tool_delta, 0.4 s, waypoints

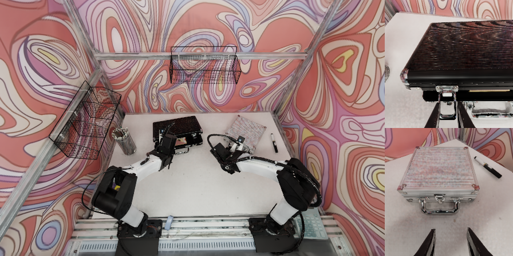R 244 774 471, 50 51 70, 82 -2 -57, 40. L -165 781 519, -22 60 76, 97 7 23, 21. Camera 892, 0 77 64, 100 0 0

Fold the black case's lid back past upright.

R500500500500500500501 L615494498496485498497
